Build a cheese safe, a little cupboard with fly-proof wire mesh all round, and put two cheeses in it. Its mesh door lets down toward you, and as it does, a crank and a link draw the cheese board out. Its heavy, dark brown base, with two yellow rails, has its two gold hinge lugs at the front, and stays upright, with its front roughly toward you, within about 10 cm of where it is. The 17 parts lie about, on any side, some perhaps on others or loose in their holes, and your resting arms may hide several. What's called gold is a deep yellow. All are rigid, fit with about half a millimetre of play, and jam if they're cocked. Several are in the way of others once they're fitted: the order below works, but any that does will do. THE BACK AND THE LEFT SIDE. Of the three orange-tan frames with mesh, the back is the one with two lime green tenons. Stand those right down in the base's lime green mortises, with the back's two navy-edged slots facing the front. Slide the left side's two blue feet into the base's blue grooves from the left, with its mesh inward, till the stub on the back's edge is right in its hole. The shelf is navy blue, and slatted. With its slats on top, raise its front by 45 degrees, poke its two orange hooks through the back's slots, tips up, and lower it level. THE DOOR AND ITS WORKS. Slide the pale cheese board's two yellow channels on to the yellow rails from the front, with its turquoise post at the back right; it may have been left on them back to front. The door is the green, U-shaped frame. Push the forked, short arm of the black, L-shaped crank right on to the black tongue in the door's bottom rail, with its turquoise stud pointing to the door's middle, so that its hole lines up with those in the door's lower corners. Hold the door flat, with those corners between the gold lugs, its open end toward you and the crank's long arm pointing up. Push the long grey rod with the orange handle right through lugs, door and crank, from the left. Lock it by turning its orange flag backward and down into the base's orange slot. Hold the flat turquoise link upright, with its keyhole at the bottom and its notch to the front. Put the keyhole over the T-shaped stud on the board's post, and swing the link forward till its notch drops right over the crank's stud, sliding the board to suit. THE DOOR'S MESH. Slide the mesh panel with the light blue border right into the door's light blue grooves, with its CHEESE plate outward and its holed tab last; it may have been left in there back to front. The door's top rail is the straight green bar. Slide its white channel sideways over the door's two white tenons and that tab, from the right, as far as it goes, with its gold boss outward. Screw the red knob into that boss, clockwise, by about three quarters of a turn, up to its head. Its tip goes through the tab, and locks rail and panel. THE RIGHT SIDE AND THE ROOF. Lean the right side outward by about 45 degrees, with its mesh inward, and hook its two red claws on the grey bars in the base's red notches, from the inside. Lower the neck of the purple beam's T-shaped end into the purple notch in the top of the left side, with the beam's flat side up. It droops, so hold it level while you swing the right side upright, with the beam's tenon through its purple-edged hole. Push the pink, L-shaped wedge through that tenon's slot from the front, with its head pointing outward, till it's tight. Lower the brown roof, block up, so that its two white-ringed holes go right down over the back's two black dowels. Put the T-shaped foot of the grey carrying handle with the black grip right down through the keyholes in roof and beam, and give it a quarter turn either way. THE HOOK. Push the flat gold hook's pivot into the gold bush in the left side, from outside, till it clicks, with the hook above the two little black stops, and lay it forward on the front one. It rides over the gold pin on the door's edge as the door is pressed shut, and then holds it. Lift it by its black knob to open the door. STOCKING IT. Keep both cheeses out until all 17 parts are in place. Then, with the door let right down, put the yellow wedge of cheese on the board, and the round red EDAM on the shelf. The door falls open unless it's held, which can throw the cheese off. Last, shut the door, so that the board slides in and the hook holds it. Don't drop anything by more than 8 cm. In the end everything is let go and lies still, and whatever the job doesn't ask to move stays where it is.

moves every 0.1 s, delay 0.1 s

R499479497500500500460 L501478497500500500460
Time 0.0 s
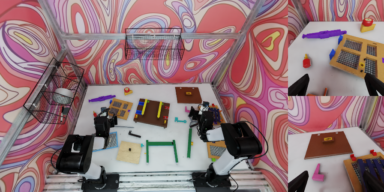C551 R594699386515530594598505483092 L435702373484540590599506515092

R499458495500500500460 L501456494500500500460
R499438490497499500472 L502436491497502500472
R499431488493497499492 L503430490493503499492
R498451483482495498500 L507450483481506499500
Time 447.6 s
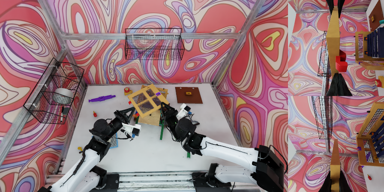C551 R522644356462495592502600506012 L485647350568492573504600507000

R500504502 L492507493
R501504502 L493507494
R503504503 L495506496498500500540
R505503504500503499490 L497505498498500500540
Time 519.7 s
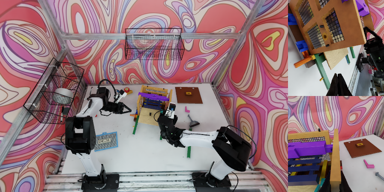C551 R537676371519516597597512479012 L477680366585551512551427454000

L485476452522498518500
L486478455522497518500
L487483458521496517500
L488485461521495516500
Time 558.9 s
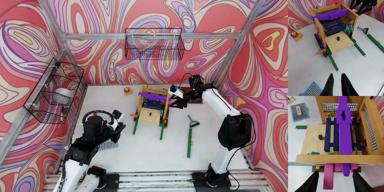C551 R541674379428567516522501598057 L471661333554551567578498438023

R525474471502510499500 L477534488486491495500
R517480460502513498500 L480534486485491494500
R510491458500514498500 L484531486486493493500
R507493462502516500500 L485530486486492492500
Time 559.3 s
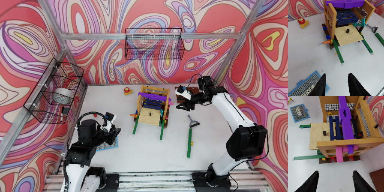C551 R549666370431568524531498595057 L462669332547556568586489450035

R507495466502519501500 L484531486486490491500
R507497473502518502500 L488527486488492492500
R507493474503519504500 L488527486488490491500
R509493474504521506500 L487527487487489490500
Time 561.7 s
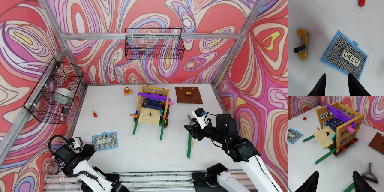C551 R556660336444551565577502564057 L419704317494579561563455564035

L480510484500476494500
L482509484501476494500
L488507488501483496500
L492506491503485496500
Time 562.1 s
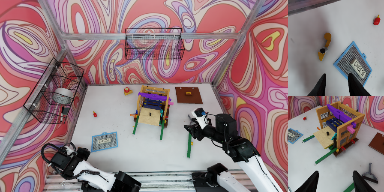C551 R556660336444551565577502564057 L411706312481579559543453577035

L493505492503486496500
L493505491504485495500
L496504494503490496500
L498503495504491496500
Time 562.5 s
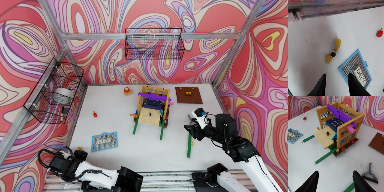C551 R556660336444551565577502564057 L407706309473578557530450581035

L499503496505492496500
L499503496505491496500
L499503496506491496500
L500503497506492496500
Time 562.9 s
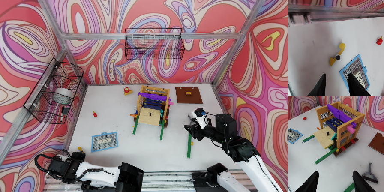C551 R556660336444551565577502564057 L405706307469576557522448582035

L501503498504494496500
L504504501503498497500
L505503502502499497500
L505504502502500497500
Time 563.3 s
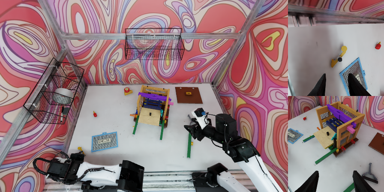C551 R556660336444551565577502564057 L404706306466575557517446582035

L505504502502500497500
L505504501502500497500
L504504501502500497500
L503502501
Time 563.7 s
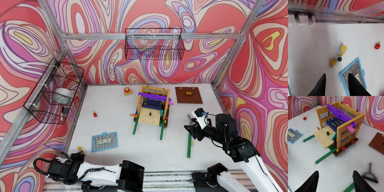C551 R556660336444551565577502564057 L404706306466575558516444582035

L502502500
L502502500
L502502500
hold
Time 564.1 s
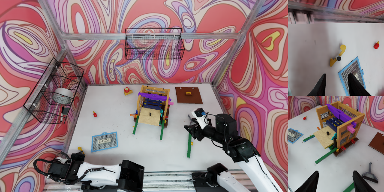C551 R556660336444551565577502564057 L405706307467574558516443581035

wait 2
L498508509498499501500
L496514517496497501500
L493516520495496503500
L484507510496491505500
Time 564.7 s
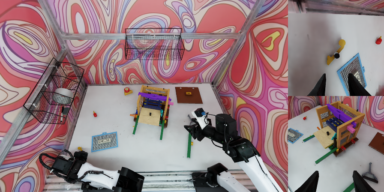C551 R556660336444551565577502564057 L408710311474576559518444581035

L476504504498488506500
L475504503499489506500
L480507505499493505500
L482504506500495506500
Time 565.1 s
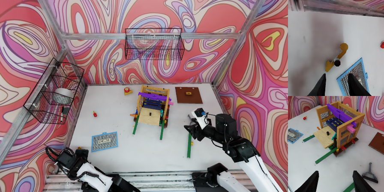C551 R556660336444551565577502564057 L406714314471578555513446583035

L482501506500496507500
L484498504501496507500
L485498504500497507500
L486500504500497506500
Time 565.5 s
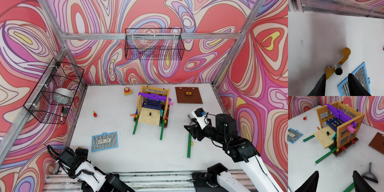C551 R556660336444551565577502564057 L404716315469578555512446583035

L487502505500498505500
L488501504500498505500
L488498503500498506500
L489495502500498506500
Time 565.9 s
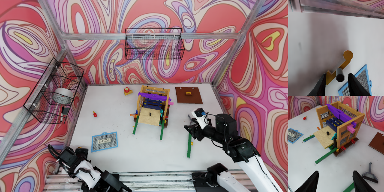C551 R556660336444551565577502564057 L403718316470578554512446584035

L490495501500498506500
L492496500500498505500
L492496500500498505500
L493497500500498504500
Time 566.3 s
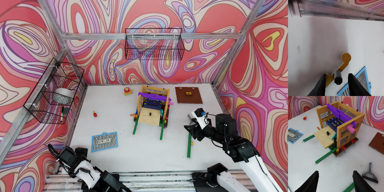C551 R556660336444551565577502564057 L402718317467577555513446583035

L495498500
L497499500
hold
hold
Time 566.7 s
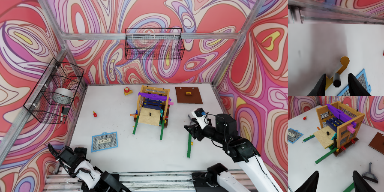C551 R556660336444551565577502564057 L401717317464576554513446583035

hold
hold
L501500500500500499465
L501500500500500499465
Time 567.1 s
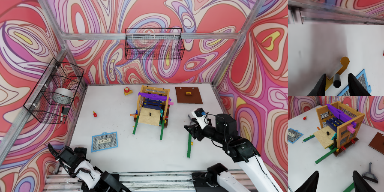C551 R556660336444551565577502564057 L401717317464576554513446583025

L501500500500500499486
L501500499500500500491
L501500499499500500491
L501501499499500500491
L501497499
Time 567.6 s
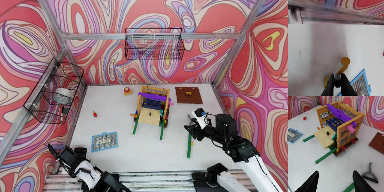C551 R556660336444551565577502564057 L401717317464576554513446583010

L500492500
L500484500
L499475500
L497465502
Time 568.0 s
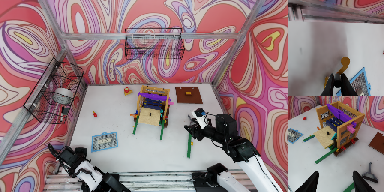C551 R556660336444551565577502564057 L401716316465577554513447584010

L498461501
L500473500
L502487498
L503497497
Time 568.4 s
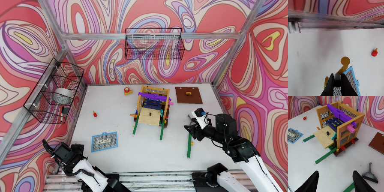C551 R556660336444551565577502564057 L400705317464575555514446583010

L501497498
L499495500
L498494501
L497493501
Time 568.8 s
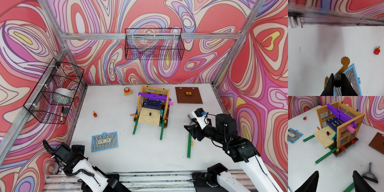C551 R556660336444551565577502564057 L402706316466577554512447584010

L497493501
L498496501
hold
hold
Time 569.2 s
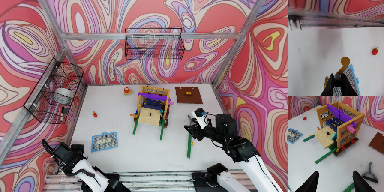C551 R556660336444551565577502564057 L401705317465576554513447584010

hold
L512496509502508499490
L524492519503515498490
L523492518503514498490
L529490520504517497490
L533490520505517495490
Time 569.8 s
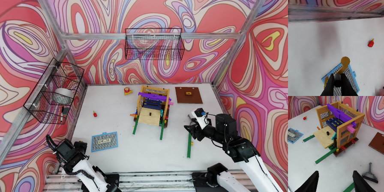C551 R556660336444551565577502564057 L407703321472576559524446580010

L529491516504515495490
L533490517504516493490
L536488517504517492490
L532490514503515493490
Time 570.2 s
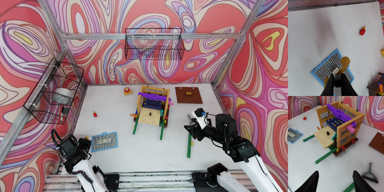C551 R556660336444551565577502564057 L414700326483574565534443574010

L536489514502516490490
L539489513501516488490
L533491511501513489490
L537489511500514488490
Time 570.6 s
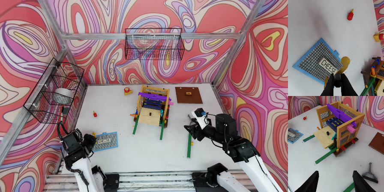C551 R556660336444551565577502564057 L424696331500574568544439566010

L539487511499515486490
L533488510499512487490
L534486512497512485490
L537485512495513483490
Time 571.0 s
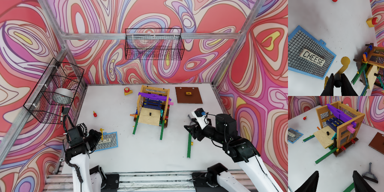C551 R556660336444551565577502564057 L435692335517573566548435559010

L531488510495511485490
L531487513494510483490
L532488515491509481490
L534484524488509478490
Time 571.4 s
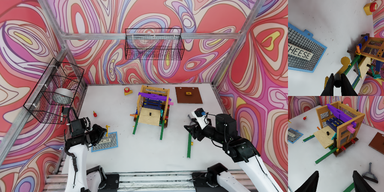C551 R556660336444551565577502564057 L442689339532574559547434558010

L534486529486509476490
L531491532484506476490
L529492532483505476490
L523493520488503481490
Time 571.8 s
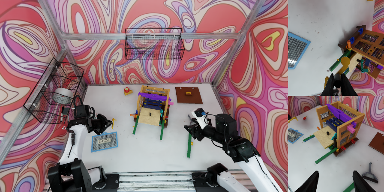C551 R556660336444551565577502564057 L449685351551574545540434563010

L521497520487502481490
L523499522485502480490
L520500521487503482490
L522502523486503481490
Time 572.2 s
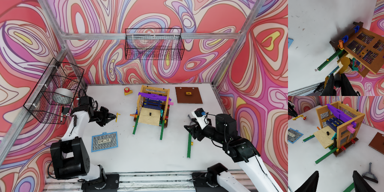C551 R556660336444551565577502564057 L454685361562570536533436569010

L524502522485503480490
L523501519486503482490
L527502518486504481490
L528500514486504481490
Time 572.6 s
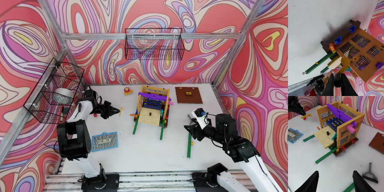C551 R556660336444551565577502564057 L458686371571564527527438574010

L529499515486505480490
L528498510487505482490
L526497504488504484490
L523495500489503485490
